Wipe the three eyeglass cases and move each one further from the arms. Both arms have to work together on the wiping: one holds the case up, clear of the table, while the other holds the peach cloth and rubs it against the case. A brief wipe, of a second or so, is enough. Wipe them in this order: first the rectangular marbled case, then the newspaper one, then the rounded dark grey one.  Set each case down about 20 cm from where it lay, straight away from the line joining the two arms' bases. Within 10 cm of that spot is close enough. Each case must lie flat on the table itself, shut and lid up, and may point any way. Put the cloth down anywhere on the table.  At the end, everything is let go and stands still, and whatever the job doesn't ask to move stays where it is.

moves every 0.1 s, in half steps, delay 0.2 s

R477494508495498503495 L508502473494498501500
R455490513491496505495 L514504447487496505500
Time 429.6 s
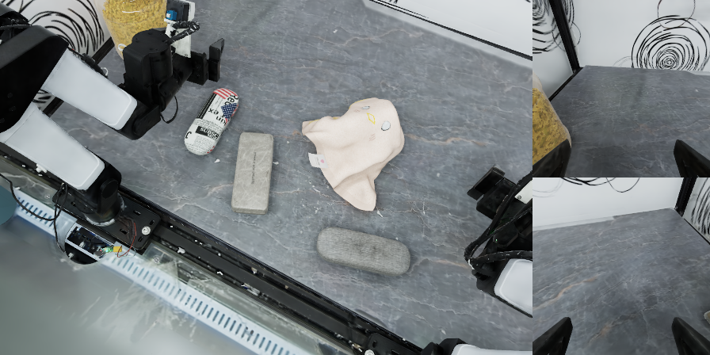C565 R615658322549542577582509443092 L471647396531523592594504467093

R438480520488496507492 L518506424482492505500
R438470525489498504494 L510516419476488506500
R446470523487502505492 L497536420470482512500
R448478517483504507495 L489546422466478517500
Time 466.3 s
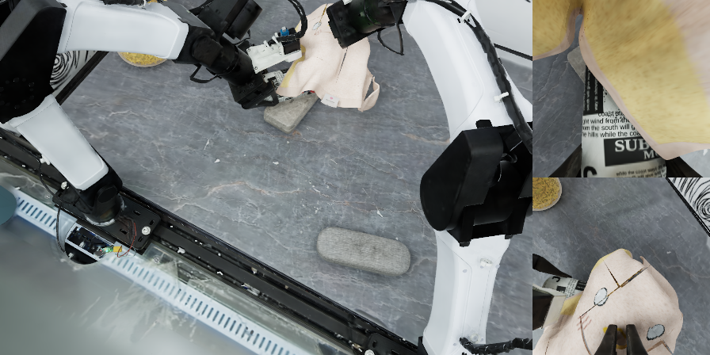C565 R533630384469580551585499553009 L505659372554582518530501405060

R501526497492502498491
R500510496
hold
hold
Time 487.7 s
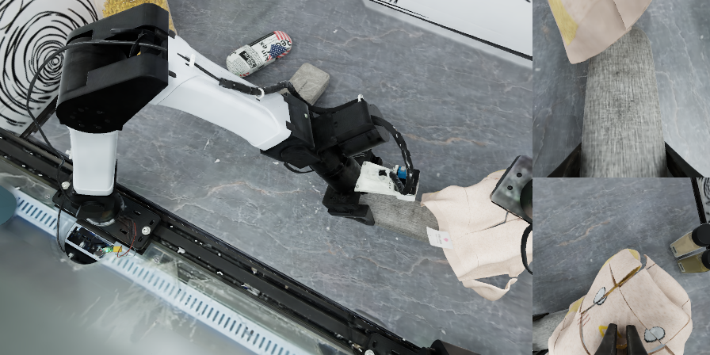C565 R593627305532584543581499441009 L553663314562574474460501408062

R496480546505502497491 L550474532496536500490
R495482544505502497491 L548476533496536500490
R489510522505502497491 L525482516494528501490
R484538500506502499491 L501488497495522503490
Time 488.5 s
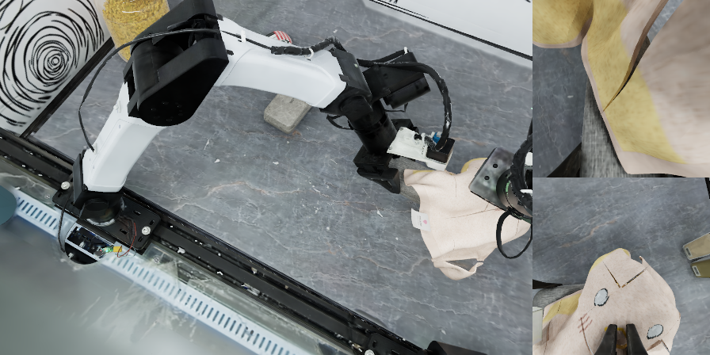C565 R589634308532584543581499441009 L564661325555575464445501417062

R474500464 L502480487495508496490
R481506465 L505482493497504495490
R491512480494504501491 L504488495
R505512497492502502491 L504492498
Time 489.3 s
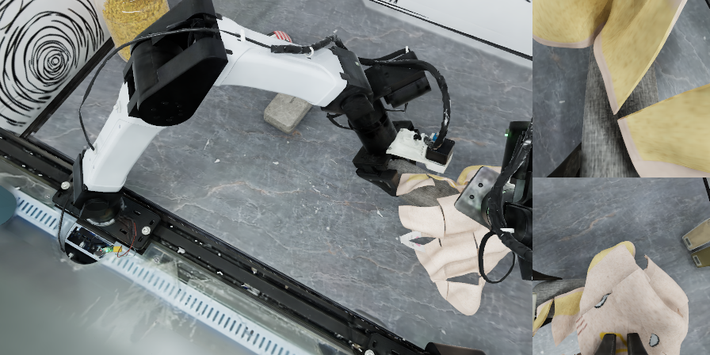C565 R589636305535584542578498438009 L564660323554574460442499419062

R501482531507492501491 L503494501
R484482504507492501491 L503494501
R464486472505494502491 L503494501
R450490447504496500491 L503494501
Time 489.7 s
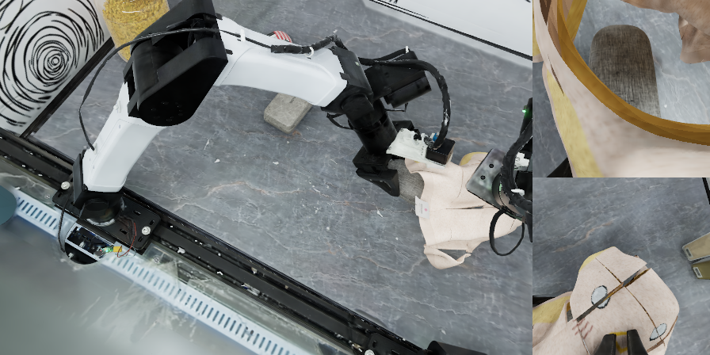C565 R592635311535583544579499439009 L564660323555574460442499419062

R450500438 L500496500
R462510439494500501491 L500496500
R489514467490504503491
R505518493488504502491
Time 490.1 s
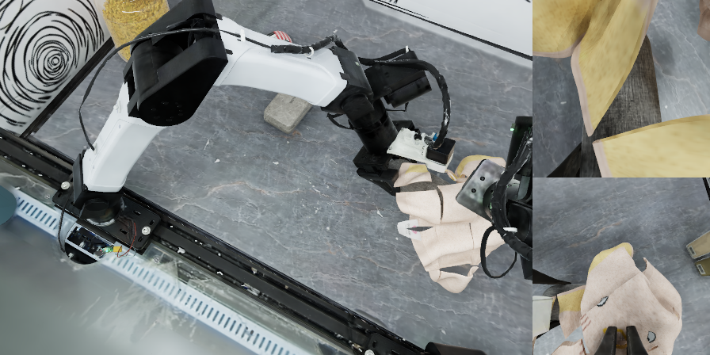C565 R585632305534580549581502441009 L564659323555573460442499419062

R517516514489502501491
R521510525492500502491
R518498533 L500496500
R514486538504494503491
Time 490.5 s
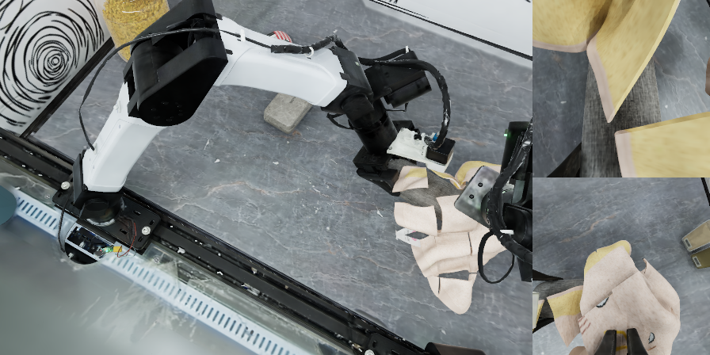C565 R587636305535583543579498439009 L564660323555574460442499419062

R509484536505494502491
R507486533505494502491
R505486529505494502491
R506486528503494501491
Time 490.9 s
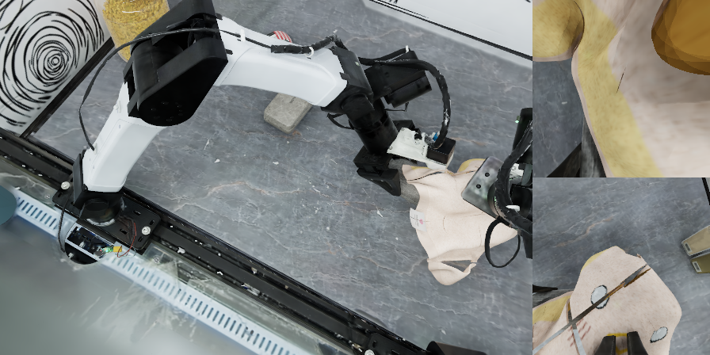C565 R590636309535583543579498439009 L564659323555573460442500419062

R506486528503494501491
R506486528504496500491
R503486521505496502491
R500488516505496502491
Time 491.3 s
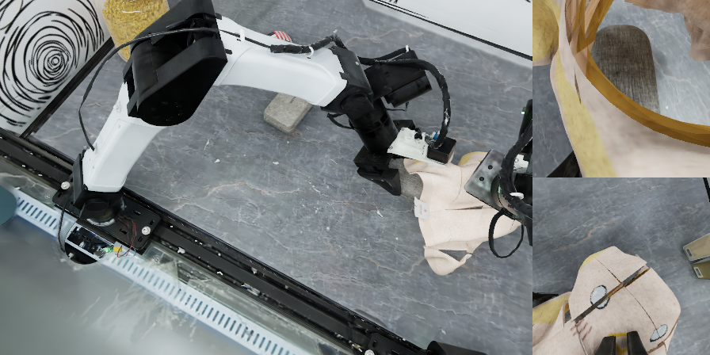C565 R592636311535583543579498439009 L565659323555573460442500419062

R499488514
R499486514
R498488513
R498488513
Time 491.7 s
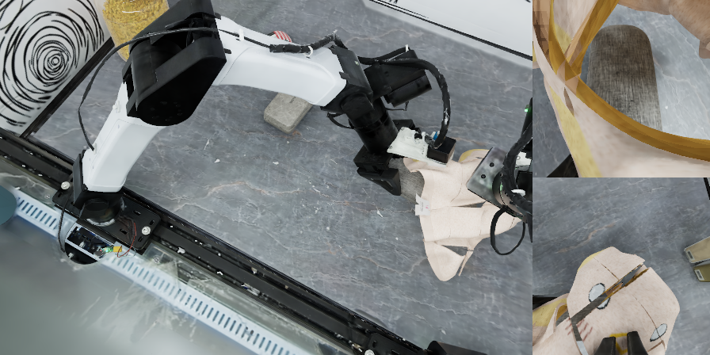C565 R592636311534583544580499440009 L564659323555573460442500419062

R499490510
R499492507
R500496504
R500498504
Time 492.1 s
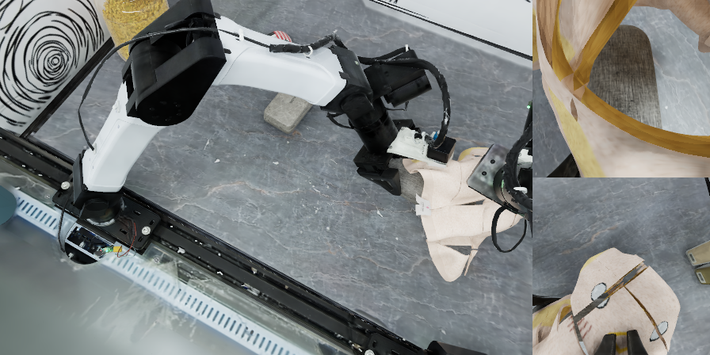C565 R592634313533583545581500441009 L564659323555573460442500419062

hold
hold
hold
hold
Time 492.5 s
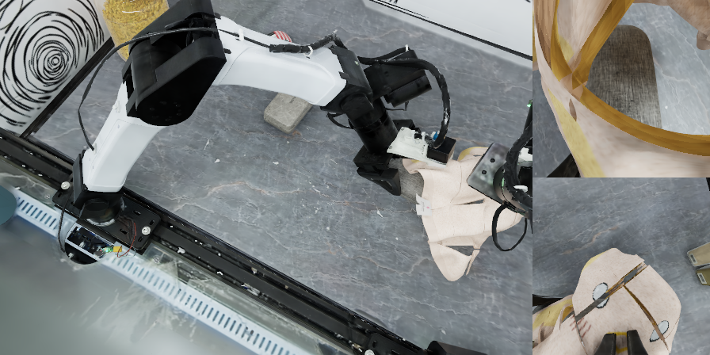C565 R592634313533583545581500441009 L564659323555573460442500419062

hold
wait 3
R500468500
R500438500
R500430496
